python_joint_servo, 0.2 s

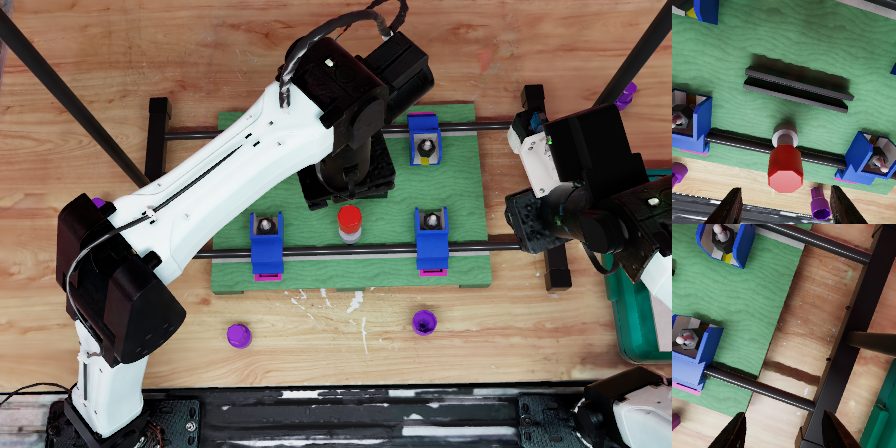R joints 21 67 52 -53 0 0, 248 -215 133, 36 13 -92, 34 -94 0, 49. L joints -48 119 115 -85 0 -63, 271 11 144, 1 0 -100, 27 -96 0, 53. Camera -7 3 846, 32 3 -95, -1 -100 -3
right.servo_j([0.366, 1.169, 0.914, -0.924, 0.000, 0.000])
right.gripper.move(0.049)
left.servo_j([-0.841, 2.085, 1.999, -1.479, -0.006, -1.094])
left.gripper.move(0.053)

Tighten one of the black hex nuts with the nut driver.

right.servo_j([0.365, 1.169, 0.914, -0.924, 0.000, 0.000])
left.servo_j([-0.849, 2.076, 1.973, -1.461, -0.005, -1.103])
